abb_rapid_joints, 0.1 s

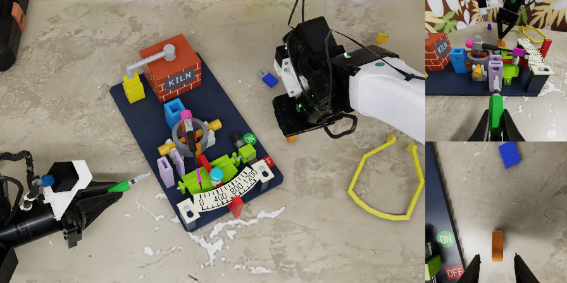R joints 21 109 78 -41 2 4, 390 -151 53, 28 9 -96, 30 -95 0, 41. L joints -1 84 9 47 57 25, 252 157 76, 45 -85 -26, -88 -47 1, 15. Camera 11 17 709, 46 -3 -89, -3 -100 2
T_ROB_R: MoveAbsJ [21.1,109.4,77.9,-40.8,1.8,3.8], vmax, fine, tool0;
T_ROB_R: g_MoveTo 40.5;
T_ROB_L: MoveAbsJ [-0.7,83.7,8.7,46.7,57.3,24.6], vmax, fine, tool0;
T_ROB_L: g_MoveTo 15.3;

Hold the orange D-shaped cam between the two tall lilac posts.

T_ROB_R: MoveAbsJ [20.9,111.6,77.4,-40.2,1.6,4.1], vmax, fine, tool0;
T_ROB_R: g_MoveTo 39.6;
T_ROB_L: g_MoveTo 0.0;
